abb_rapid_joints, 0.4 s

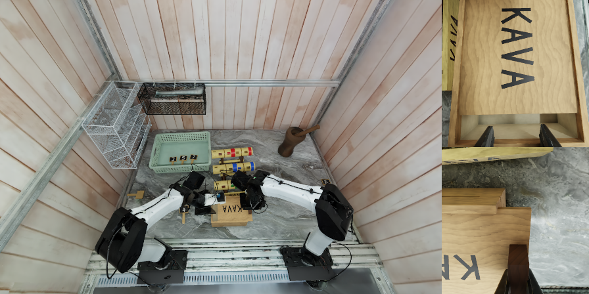R joints 50 98 69 -61 1 50, 193 -77 79, -1 0 -100, 1 -100 0, 14. L joints -30 79 42 -32 31 54, 196 92 76, 0 -59 -81, -100 1 0, 41. Camera -118 62 904, 63 -1 -77, -2 -100 0
T_ROB_R: MoveAbsJ [49.9,98.0,69.2,-61.3,0.6,49.5], vmax, fine, tool0;
T_ROB_R: g_MoveTo 13.8;
T_ROB_L: MoveAbsJ [-29.8,79.2,41.8,-32.2,30.7,54.3], vmax, fine, tool0;
T_ROB_L: g_MoveTo 41.0;

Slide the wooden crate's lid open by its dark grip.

T_ROB_R: MoveAbsJ [39.6,87.7,58.7,-61.3,0.7,39.2], vmax, fine, tool0;
T_ROB_R: g_MoveTo 2.0;
T_ROB_L: MoveAbsJ [-30.1,79.4,42.0,-33.1,29.3,53.9], vmax, fine, tool0;
T_ROB_L: g_MoveTo 40.2;
